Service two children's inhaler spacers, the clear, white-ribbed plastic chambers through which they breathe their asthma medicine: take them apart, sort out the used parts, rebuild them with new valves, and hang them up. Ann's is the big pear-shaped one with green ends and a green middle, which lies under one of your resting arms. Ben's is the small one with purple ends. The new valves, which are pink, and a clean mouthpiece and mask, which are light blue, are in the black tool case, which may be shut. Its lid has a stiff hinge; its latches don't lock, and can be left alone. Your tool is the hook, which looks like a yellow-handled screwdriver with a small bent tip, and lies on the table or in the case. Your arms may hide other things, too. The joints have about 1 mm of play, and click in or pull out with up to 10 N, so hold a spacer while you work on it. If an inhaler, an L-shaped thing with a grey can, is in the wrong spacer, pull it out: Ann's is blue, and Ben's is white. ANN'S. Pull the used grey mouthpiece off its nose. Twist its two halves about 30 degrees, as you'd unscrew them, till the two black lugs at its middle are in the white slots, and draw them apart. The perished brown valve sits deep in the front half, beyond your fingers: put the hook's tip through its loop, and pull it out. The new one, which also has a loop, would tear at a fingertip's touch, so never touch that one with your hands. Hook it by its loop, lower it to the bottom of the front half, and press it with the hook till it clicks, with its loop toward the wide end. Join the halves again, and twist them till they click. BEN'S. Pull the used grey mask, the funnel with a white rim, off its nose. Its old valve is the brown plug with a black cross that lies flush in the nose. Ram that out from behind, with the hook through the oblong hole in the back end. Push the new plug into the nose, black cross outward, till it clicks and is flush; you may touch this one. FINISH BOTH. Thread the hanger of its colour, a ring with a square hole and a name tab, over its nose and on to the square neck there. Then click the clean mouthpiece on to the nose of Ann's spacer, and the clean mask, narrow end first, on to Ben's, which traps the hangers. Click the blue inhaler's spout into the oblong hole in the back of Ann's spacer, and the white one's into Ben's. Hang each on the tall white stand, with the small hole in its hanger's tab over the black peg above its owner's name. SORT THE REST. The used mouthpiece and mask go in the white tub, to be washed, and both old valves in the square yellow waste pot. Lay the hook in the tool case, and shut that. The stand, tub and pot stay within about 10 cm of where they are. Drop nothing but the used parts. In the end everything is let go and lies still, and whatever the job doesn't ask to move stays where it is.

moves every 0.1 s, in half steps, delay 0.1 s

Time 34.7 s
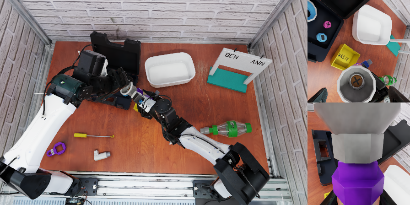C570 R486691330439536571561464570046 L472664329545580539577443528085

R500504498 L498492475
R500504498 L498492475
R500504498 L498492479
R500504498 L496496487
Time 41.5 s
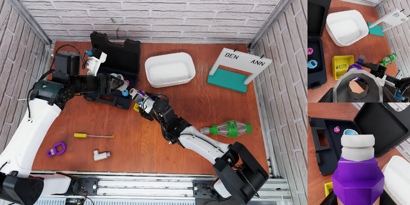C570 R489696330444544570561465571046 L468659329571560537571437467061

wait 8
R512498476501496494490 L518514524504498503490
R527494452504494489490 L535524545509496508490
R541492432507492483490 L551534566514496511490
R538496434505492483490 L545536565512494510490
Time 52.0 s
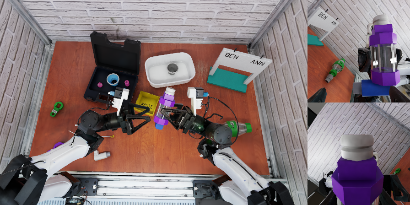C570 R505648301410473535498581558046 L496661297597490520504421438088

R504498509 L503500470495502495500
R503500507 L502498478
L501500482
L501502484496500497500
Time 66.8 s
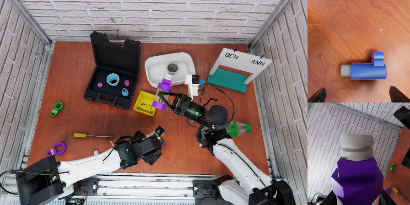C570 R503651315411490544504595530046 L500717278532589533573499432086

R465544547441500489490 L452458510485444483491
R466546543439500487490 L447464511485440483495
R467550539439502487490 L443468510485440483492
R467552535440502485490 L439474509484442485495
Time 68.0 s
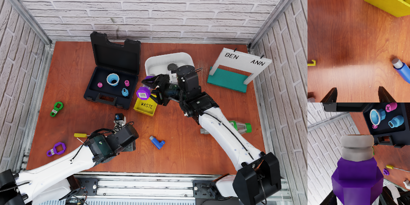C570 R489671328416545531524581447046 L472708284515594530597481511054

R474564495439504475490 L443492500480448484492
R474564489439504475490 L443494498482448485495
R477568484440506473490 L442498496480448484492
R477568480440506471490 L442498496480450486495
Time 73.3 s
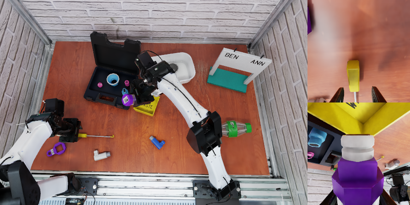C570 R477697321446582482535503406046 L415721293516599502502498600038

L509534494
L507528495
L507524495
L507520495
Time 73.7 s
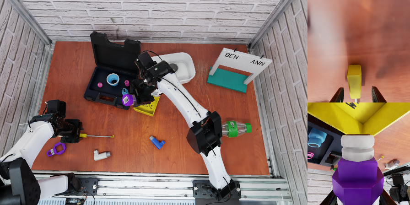C570 R477697321446582482535503406046 L416723293516599502502498600038

L507518493494502499500
L506518491494502499500
L506518491494502499500
L505514493
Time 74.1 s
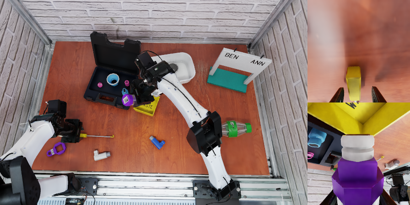C570 R477697321446582482535503406046 L416724293516599501502499600038

L505508495
L502504498
hold
hold
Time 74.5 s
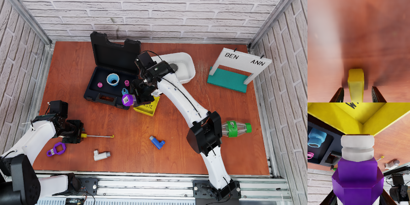C570 R477697321446582482535503406046 L417726292516599500502500600038

hold
hold
L500500500500500500462
L500500500500500500462
L500500500500500500485
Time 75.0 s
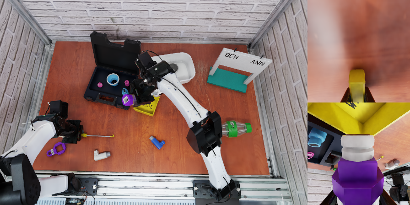C570 R477697321446582482535503406046 L417726292517599500502500600015

L500500500500500500486
L500500500500500500486
hold
L501468496498500500490
L501436492496500499490
L502404513507502505490
L502382535520504512490
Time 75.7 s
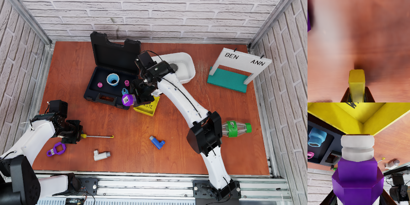C570 R477697321446582482535503406046 L417720292517599499502501600015

L503376549531506520490
L499380553534506526490
L495382552537504531490
L490382553541502534490
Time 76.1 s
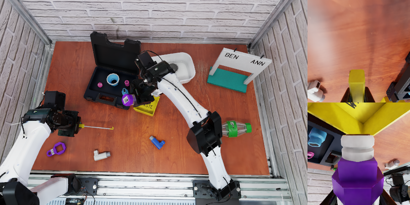C570 R477697321446582482535503406046 L420702302509598516509483598015

L492382547544502536490
L492380545548500537490
L493380539551500536490
L491376537552500536490
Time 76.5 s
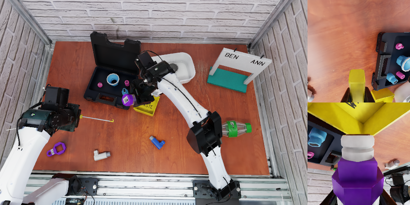C570 R477697321446582482535503406046 L423687307496593536518465592015

L492378533554498536490
L495376530556498537490
L496378524561498535490
L498376522563498534490
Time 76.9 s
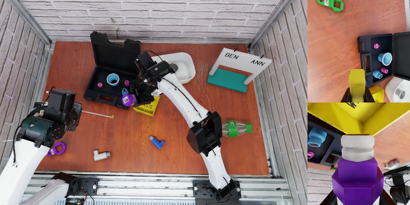C570 R477697321446582482535503406046 L426675309486584552528453584015

L499376518565496532490
L501382514566494530490
L504394509564494530490
L507404505564494528490
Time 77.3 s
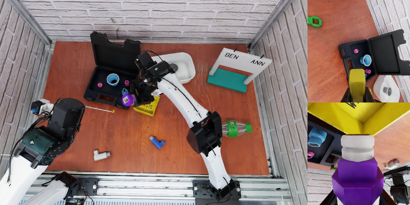C570 R477697321446582482535503406046 L431660309479562575541436565015

L512412502562498525490
L516416501563500523490
L512424500555498520490
L510432500550498517490
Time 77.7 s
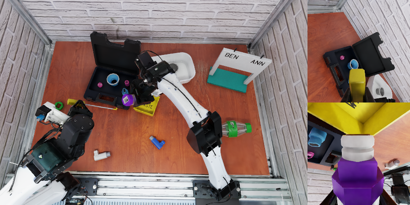C570 R477697321446582482535503406046 L438655307478540589554429545015

L504440501544494514490
L498446500539494511490
L496446501535492506490
L496448499534494504490
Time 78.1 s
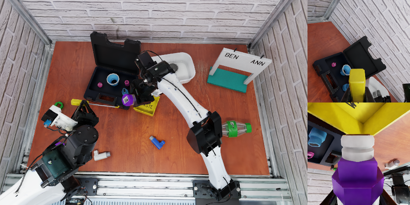C570 R477697321446582482535503406046 L440654306478527594561429535015

L498450498532494502490
L499452496532494502490
L502460498528494501490
L504470501526494501490
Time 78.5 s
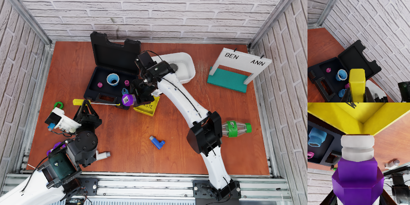C570 R477697321446582482535503406046 L443653306478517596565429527015

L506476503521494498490
L505482505515494497490
L505482505511494496490
L502484502509494496490
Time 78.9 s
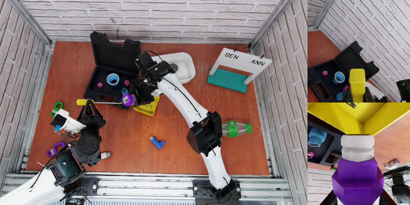C570 R477697321446582482535503406046 L445654307478511597567429523015

L502488500509494497490
L502490500509494497490
L502492502506494499490
L498488502507494497490
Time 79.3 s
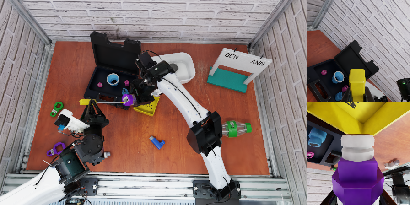C570 R477697321446582482535503406046 L447656308477510597567429523015

L494482499507496497490
L492480499507496495490
L492480499507496495490
L492480497507496495490
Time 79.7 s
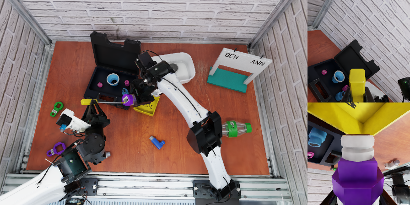C570 R477697321446582482535503406046 L447657308477510597567430523015

L492480497507496495490
L492482497507496497490
L494484497505496497490
L496490497
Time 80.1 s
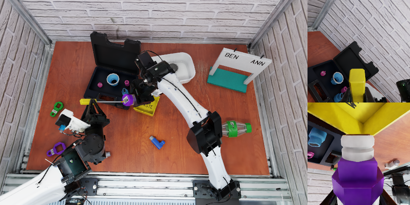C570 R477697321446582482535503406046 L447655308476508597566428523015

L498494500
L500496500
hold
hold
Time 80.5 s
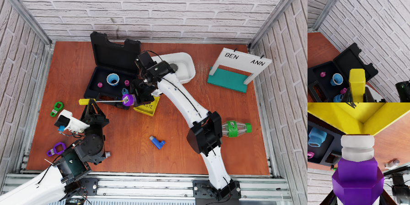C570 R477697321446582482535503406046 L446654308475508596565428523015

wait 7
L505502507
L508510514
L518520515
L527528517502502498490
L533534518
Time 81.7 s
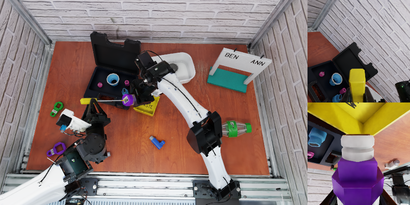C570 R477697321446582482535503406046 L448656309475508596565428523015

L536538517
L542550518
L547554519503502496490
L549562519501502496490
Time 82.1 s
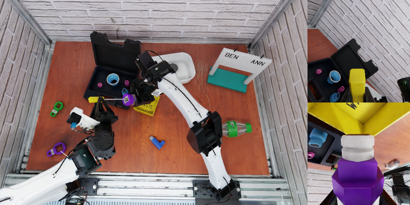C570 R477697322446582482535503406046 L454660312475507596566428523015

L542562518500500498490
L525546511
L517534507
L515528507
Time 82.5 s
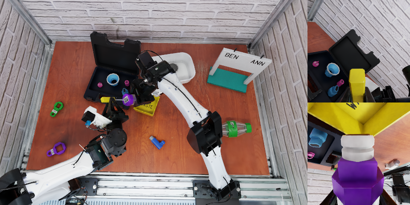C570 R477697322446582482535503406046 L461668315476508597566429522015

L519532507
L521534510
L513522506
L513516506
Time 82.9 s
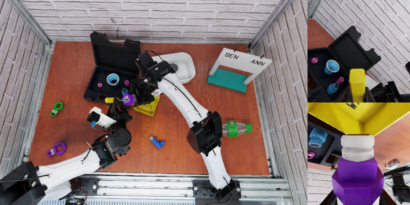C570 R477697322446582483535503406046 L464673316475508597567429523015

L513516506
L517522507
L517524507
L517528507
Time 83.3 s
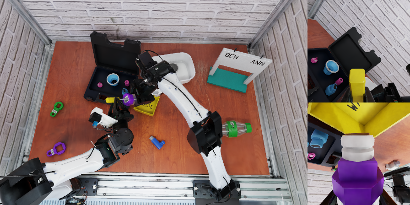C570 R478697322446583483534504406046 L464673317472506596564427523015

R495498495 L513532506498506502490
R496498497 L511532504498506502490
L508524501
R502502502 L504522501
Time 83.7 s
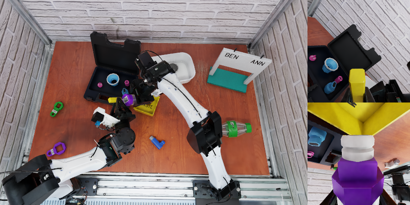C570 R477696321445582482535503406046 L466675317474506596564427523015

R503502505 L502520500
R503502505 L502520500
R503502505 L502520500
R503502505 L502520500
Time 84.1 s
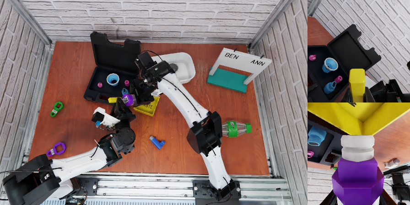C570 R477696321445582482535503406046 L466675317474506596564427522015

R504502503 L502518498
R504502503 L500516498
R504502503 L498510500
R504502503 L498504500
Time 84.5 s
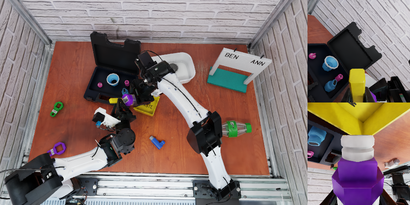C570 R477696321445582482535503406046 L466677317475507597565427522015

R502502502
hold
hold
hold
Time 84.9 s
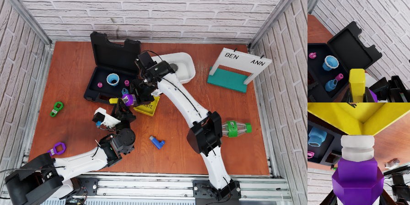C570 R477697321446582482535503406046 L467677317476507597565427522015

hold
L487490496
L472478489497498504490
L455462482
L441450477495498505490
L435444476495498505490
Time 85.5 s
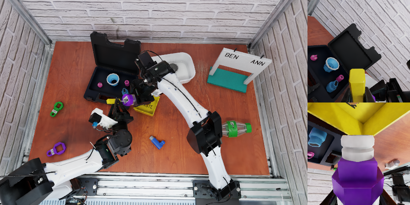C570 R477697321446582482535503406046 L462672315476507597565427522015

L433444476495498505490
L449462481495498507490
L452470483494500509490
L454472484494500509490
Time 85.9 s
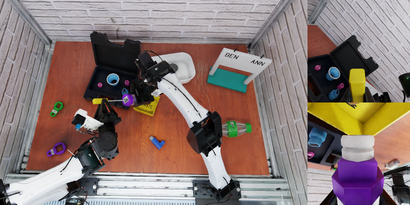C570 R477697321446582482535503406046 L454663311475507597565427522015

L445462480494500509490
L439450477495500507490
L435456476488500508490
L433460478484500511490
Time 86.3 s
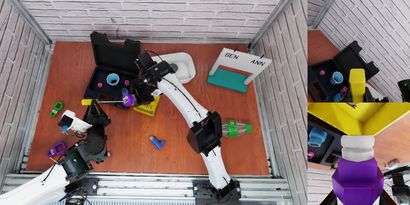C570 R477697321446582482535503406046 L445656308475508597566428523015

L447480488480502500490
L460502497475502491490
L469526503468504486490
L473534501464504485490
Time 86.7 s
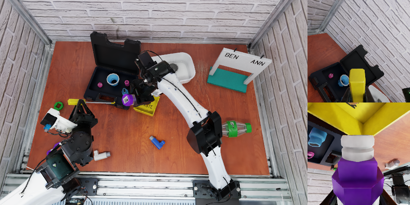C570 R477697321446582482535503406046 L437654307475516595565430529015

L473538501461506481490
L477540502457506478490
L481542503452504475490
L487542504450504473490
